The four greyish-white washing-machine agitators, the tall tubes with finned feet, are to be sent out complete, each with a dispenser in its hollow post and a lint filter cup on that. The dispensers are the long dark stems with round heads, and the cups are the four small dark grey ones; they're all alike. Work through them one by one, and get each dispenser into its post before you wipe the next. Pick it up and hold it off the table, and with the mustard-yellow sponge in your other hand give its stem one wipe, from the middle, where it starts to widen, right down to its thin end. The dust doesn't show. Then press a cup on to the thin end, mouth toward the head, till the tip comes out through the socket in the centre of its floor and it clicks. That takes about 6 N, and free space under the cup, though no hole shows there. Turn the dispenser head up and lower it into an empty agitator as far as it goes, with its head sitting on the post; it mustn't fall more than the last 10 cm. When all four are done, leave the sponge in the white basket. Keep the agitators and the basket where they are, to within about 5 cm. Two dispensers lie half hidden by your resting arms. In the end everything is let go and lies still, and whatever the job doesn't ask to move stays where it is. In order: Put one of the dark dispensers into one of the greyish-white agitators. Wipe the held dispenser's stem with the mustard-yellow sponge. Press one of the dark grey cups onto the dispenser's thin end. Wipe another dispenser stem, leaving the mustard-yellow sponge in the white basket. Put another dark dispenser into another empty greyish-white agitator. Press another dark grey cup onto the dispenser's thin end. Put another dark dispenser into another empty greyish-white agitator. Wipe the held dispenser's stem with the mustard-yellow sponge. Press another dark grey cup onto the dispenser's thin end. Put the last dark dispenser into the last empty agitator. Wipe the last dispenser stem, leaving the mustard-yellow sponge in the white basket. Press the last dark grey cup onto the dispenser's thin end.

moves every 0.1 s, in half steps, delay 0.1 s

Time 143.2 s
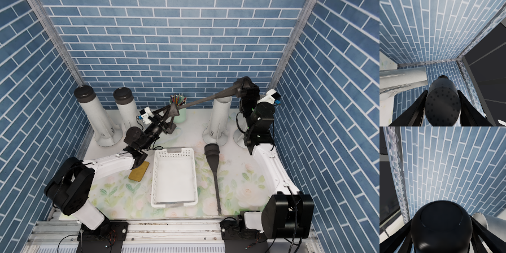C551 R564613394490482598527594520086 L484636380559465573476407474054

L498494499
L498494499
L498494499
L500494498
L498494499
L498494499
L498496499
L498496499
L500496498
L500496498
L500496498
L500496498
L500496498
L500496498
L500496498
L500496498
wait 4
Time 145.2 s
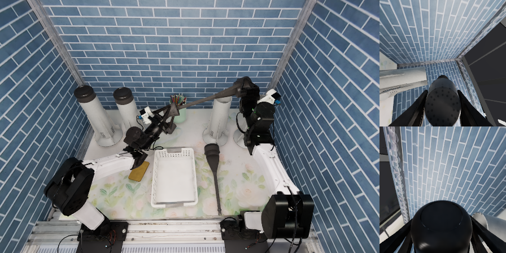C551 R564613394490482598527594520086 L484635380558464573476407474054

hold
L504498501
L509494504501500498490
L516492504
L520496505
L520508507
L521516511
L520520514
